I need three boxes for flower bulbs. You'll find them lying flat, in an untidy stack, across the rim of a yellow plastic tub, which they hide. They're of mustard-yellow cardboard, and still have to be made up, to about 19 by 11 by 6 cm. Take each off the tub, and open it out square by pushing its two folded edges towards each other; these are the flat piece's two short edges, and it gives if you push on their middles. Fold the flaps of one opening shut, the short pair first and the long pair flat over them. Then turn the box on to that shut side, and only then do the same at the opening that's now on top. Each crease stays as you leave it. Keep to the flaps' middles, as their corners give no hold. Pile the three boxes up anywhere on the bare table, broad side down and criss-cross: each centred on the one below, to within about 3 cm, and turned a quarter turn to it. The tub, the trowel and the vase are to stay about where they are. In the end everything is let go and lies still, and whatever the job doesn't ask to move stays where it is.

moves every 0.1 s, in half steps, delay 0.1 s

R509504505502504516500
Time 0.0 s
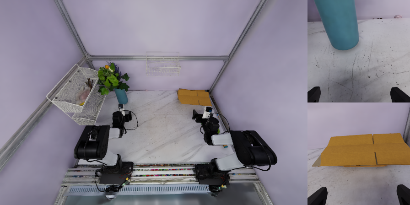C551 R593663368502516599600506497088 L439675373492540591600507505088

R517506512504506530500
R522508515505508545492
R527498522510510551492
R527488524514510556492
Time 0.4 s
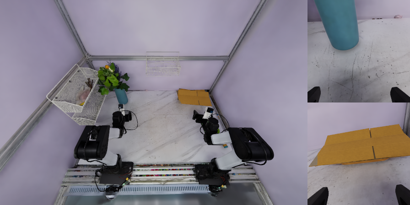C551 R596667368504519598598518493083 L439675373492540591600507505088

R524484527517510556500
R526484526518512557493
R526484526516512559495
R526486526516512559493
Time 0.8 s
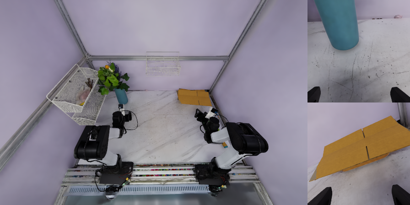C551 R600669371506517598589543487074 L439675373492540591600507505088

R528486526516512559500
R527490524515510557494
R529492523515510557500
R529490523515510557493
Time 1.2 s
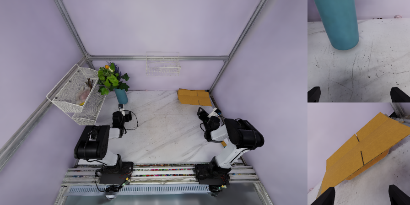C551 R604670374508515598573566484067 L439675373492540591600507505088

R529492523515510557495
R529492523514510556493
R529494523514512556500
R527496522512512557494
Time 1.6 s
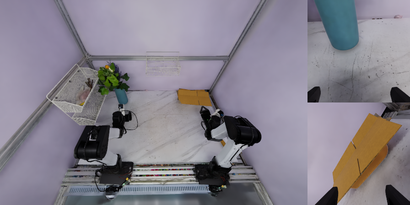C551 R608671377510514599552584483059 L439675373492540591600507505088

R529498523512512557500
R529504520512512557495
R528506519511510552500
R521504514510508541500
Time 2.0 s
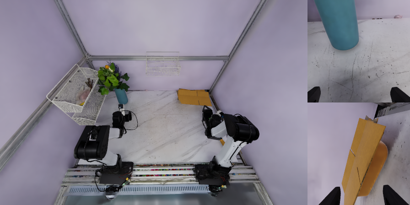C551 R612673380513513598526595484052 L439675373492540591600507505088

R517502512508506532500
R514500512508506527500
R515506509509506524500
R515508509507506522500
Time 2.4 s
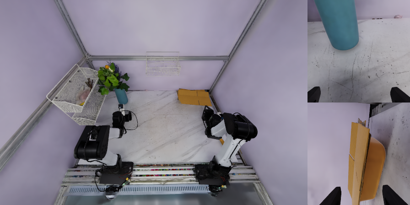C551 R614675381514514598510598485052 L439675373492540591600507505088

R516508507507506522500
R515498509508504517500
R512494508507504509500
R509492505507502505500
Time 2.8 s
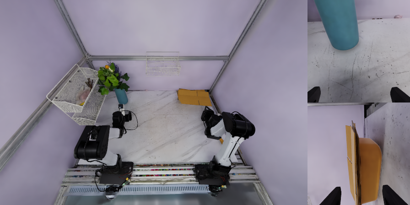C551 R615677382515514598499599486052 L439675373492540591600507505088

R507492505
R507492505
R507494505
R505496503
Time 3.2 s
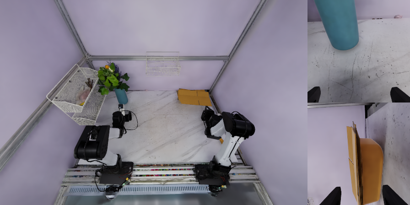C551 R615677382515513598498599487052 L439675373492540591600507505088

R504498502
hold
hold
hold
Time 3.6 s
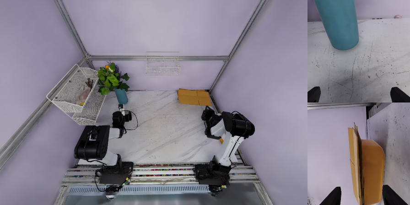C551 R616676382516512598498599488052 L439675373492540591600507505088

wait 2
R501502517502500499500
R503504536506500498500
R506504552509500498500
R502502554509500498500
R499496534504500499484
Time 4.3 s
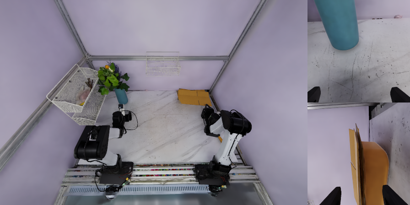C551 R617677388516509598498600491052 L439675373492540591600507505088

R495492517503500500484
R494496502500500500479
R494498499498500501486
R496498501498500501470
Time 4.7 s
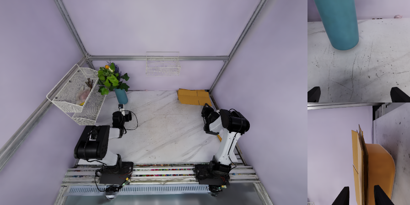C551 R618676392516506599499600494027 L439675373492540591600507505088

R494498499498500501477
R494498499498500501493
R494500499
R494500499
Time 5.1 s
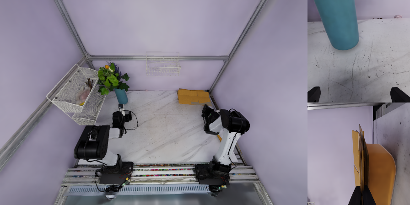C551 R618676392516506599499600494002 L439675373492540591600507505088

R494500499
R496470501
R496440501
R496430501
R478432485503494490499 L512490496498498494500
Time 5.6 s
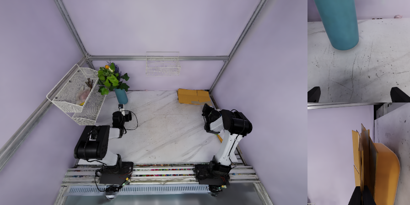C551 R618671392516507598498600493002 L439675373492540591600507505088

R458452470499488483499 L522480490494496487500
R441462458496482475499 L532466485495492481500
R451464468498484478500 L525464490498492484500
R449454469503482475500 L524466491495490481500
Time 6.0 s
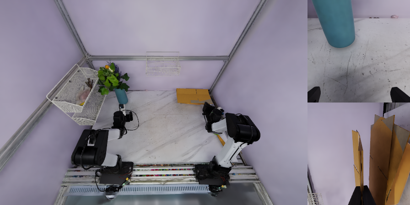C551 R612663388511508599504600492002 L443673371494542591600501506088

R445454467505480471499 L523472487489488480500
R435454460504476466500 L532468482490488478500
R428448461507474464499 L533460481490486475500
R425448460508472463500 L534462478487484474500
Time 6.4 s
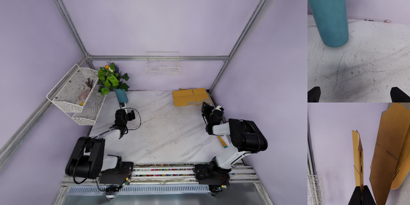C551 R603656382503506600516598494002 L448667370496545589599492509088

R432458463507474464500 L529468479486484476500
R432460463505474465499 L528468478486484476500
R430462461507474464500 L528470475486484476500
R433464461505476465500 L527470476487484477500
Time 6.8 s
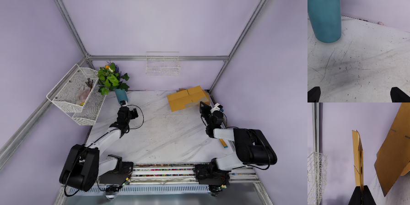C551 R591647376489502599533594501002 L456661367498551586597479514088

R430466461508474463500 L531462475487484474500
R429470462510472461500 L533458474488482472500
R442480472509476467500 L525462477490484478500
R439480472511476466500 L528460475488482476500
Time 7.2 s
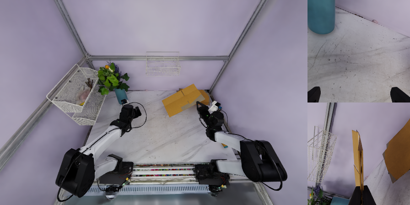C551 R581641371477500597546588510002 L462656364501555584593469519088

R434476468514474463500 L530460471487482474500
R445476473513478469500 L524464476491484479500
R442470472518474468500 L526460474490484478500
R438468470518474465500 L526458472487482474500
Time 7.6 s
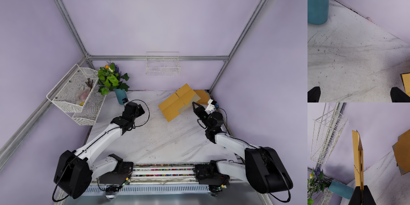C551 R572637367466500594556580520001 L469651361504559581588459525088

R446472477516476469500 L524462476491486479500
R439460475521474468500 L527458476490484478500
R436454477527472466500 L530462471486482476500
R427452476532466464500 L542452469485480471500
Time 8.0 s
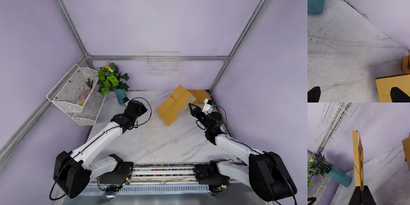C551 R563636362455501589564571531001 L475644358508561579580449531088

R427454476538464464500 L546448468485480468500
R431458478541464465500 L542456466482478468500
R431462478542462463500 L539460466481478469500
R431460481544462465500 L539458466481478469500
